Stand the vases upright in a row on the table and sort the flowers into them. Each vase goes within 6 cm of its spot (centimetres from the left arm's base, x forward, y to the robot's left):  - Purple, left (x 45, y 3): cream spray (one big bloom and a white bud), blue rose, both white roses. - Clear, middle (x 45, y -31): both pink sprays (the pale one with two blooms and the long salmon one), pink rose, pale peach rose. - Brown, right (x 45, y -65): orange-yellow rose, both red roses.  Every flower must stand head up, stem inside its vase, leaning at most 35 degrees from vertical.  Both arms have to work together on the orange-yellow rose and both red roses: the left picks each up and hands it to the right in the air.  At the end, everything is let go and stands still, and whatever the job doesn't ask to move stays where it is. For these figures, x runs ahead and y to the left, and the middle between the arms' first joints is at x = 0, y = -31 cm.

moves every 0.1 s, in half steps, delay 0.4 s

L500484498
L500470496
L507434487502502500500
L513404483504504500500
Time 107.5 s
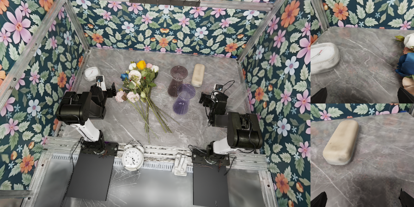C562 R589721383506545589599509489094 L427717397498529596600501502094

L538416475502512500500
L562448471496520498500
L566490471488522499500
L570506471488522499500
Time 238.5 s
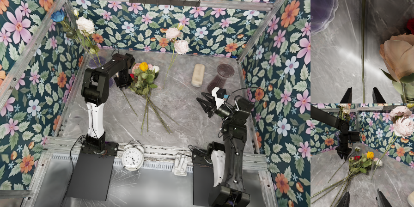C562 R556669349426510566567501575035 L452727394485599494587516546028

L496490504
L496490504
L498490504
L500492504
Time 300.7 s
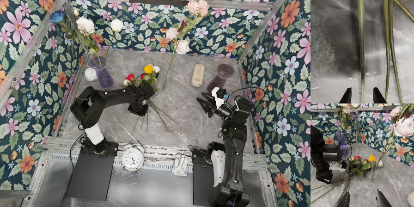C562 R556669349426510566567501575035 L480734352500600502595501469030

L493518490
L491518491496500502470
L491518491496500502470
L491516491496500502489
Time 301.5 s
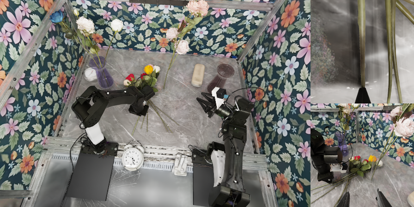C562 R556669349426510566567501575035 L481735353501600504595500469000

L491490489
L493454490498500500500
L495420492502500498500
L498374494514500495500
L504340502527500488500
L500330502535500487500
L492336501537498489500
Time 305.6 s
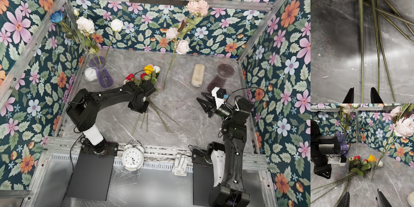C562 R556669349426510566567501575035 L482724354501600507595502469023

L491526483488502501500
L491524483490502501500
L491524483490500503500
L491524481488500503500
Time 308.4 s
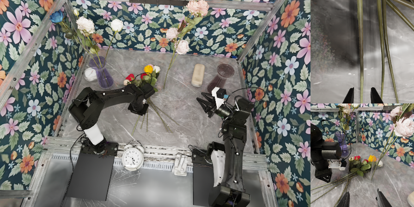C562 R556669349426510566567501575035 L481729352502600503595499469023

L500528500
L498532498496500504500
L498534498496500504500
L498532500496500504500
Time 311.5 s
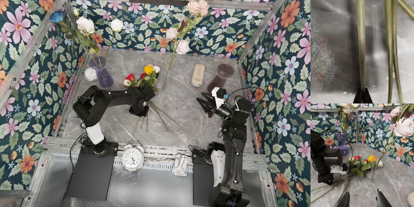C562 R556669349426510566567501575035 L482737353502600504595499469004

L504468502
L506438504506500498497
L506412506508500495497
L504380506520500493498
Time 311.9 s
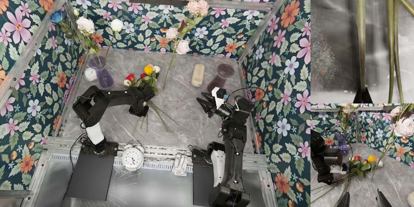C562 R556669349426510566567501575035 L481736352502600503595499469003

L500364504527498492498
L496360500534498494498
L496360502536498493498
L494394504530496496498
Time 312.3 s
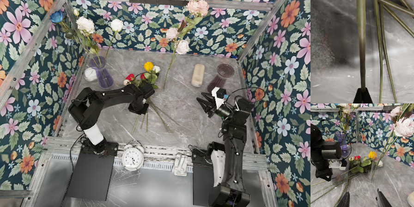C562 R556669349426510566567501575035 L482724354505600507595497469003

L495422508524494498498
L495462508514494503498
L501484510508496503498
L505494512508496501498
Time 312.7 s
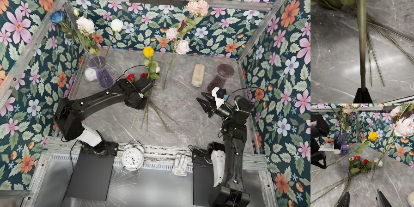C562 R556669349426510566567501575035 L482701353512597523594496467003

L509496511508498499498
L511494513508498497498
L511494513508498497498
L511496513506498496498
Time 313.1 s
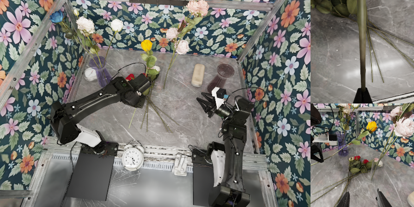C562 R556669349426510566567501575035 L480697352509596526595499468003

L513496511506498496498
L511496509
L508498505
L504500504
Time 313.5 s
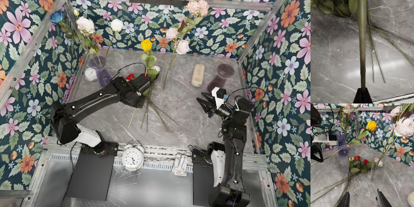C562 R556669349426510566567501575035 L481696353509596528595500468003

hold
hold
hold
hold
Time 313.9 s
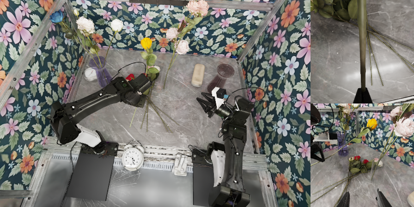C562 R556669349426510566567501575035 L482696354511595530595499469003

hold
hold
hold
R492490503 L504496502504504498497
R486478507 L510492505508506495497
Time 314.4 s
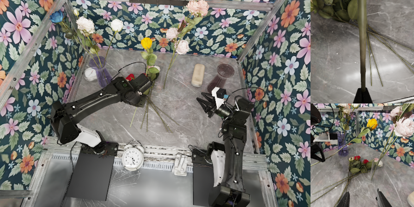C562 R556669349426510566567501575035 L482696354510595530595499469003

R471454514 L521482511515512491497
R461432521 L527472514521518486497
R468434522 L525470512523518486497
R472436528498510502500 L525468512525518484497
R472438532496512502500 L527470512527520484497
R464434531496510502500 L529472514527520484497
R464426531498512502500 L531468518529522484497
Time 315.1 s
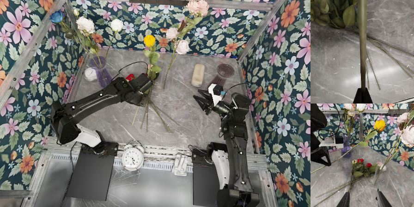C562 R548661350422509562562499578035 L486693356517592536593496464003

R466426531498512502500 L534464520531522482497
R468426530498512502500 L533464518531522482497
R468426532498512502500 L537460517533524480497
R466426531498512502500 L543456519536526477497
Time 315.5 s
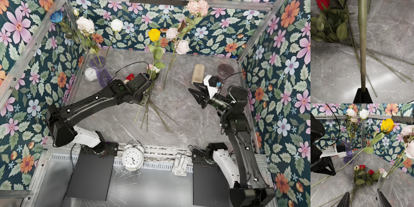C562 R541651353422510562562499578035 L490689358527586543590494456004

R472436526498512500500 L539458517533524480497
R481446519500510502500 L547452519534526475497
R489454515500510502500 L554444520538530473497
R495470510498508502500 L560438520542534469497
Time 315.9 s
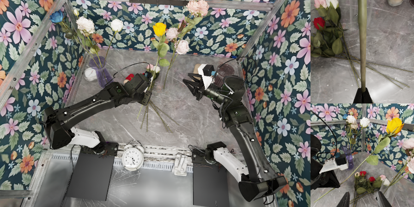C562 R534641358423511562563500578035 L494686361538577551585494447004

R498478506500506502500 L562432520546536467497
R502484504500506504500 L564424521548536464497
R502484502 L562418524549536462497
R502482500 L558414524549536462497
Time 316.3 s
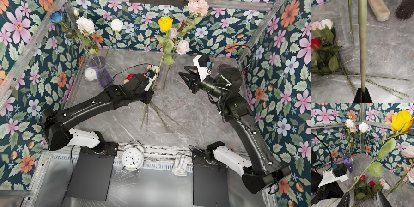C562 R530635360424512564564500576035 L500682363550566556578495437004

R500482500 L554420520546534465497
R500484498 L547432513538530471497
R500486498 L543444509534526475497
R500490500 L534454506530524478497
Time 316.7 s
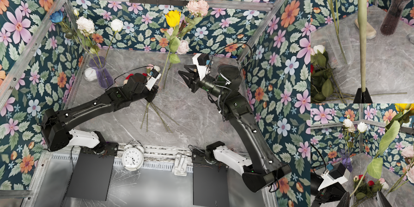C562 R530635361425513565566501575035 L508675367565548559568498426004

R502492500 L528458504527520480497
R500492498 L522462502525518482497
R500494500 L520462501523518484497
R500496500 L514470499519514487497
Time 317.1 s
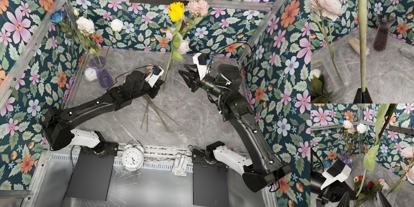C562 R530634361426512566566502575035 L514669370575533557560502420003

R500496500 L514472499519514487497
R500496500 L514472499519514487497
L512476499517512489497
L508480499515510491497
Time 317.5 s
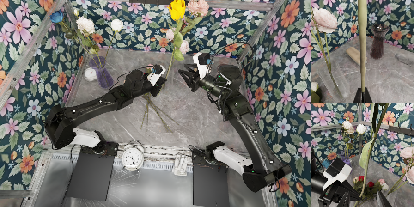C562 R530634361426512566567502575035 L517666371580525555556505417003

L504482496511510491497
L502484496510508493497
L500486496510508493497
L502488496510506493497
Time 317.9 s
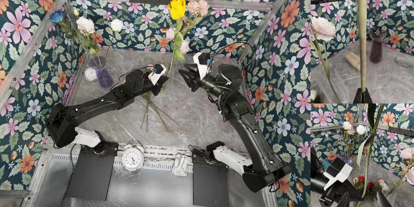C562 R530633361426511566567502575035 L519665372582521553553506416003

L500488496508506495497
L502488496506504496497
L500490498
L500494498
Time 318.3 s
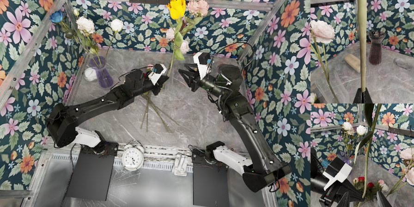C562 R530633361426511566567501575035 L519664371583518552552507415003

hold
hold
hold
R494502506502500500500
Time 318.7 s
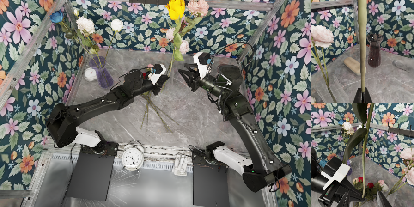C562 R530633361426511566567501575035 L519663371585516551550508414003

R487504513504500500500
R472508528508500501500
R459514541508498501500
R463520541506500502500
R469524540
R474520532
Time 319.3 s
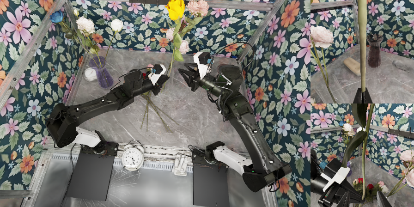C562 R529632361425508566566500575035 L519663371585516551550508414003

R474516530
R478516528
R482512523
R485506517
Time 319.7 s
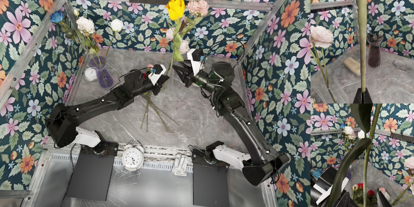C562 R523632367424506565565499576035 L519663371585516551550508414003

R485500515
R485498515
R485498517
R489498513
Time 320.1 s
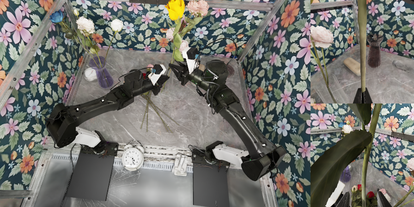C562 R520635370424507565565499576035 L519663371585516551550508414003

R493498509
R494498506
R494498504
R494498504
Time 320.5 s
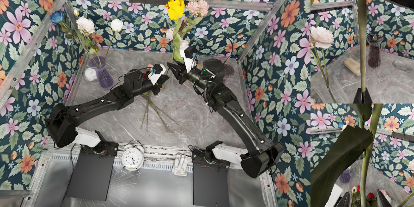C562 R519635372425507565565499576035 L519663371585515551550508414003

R496500504
hold
hold
hold
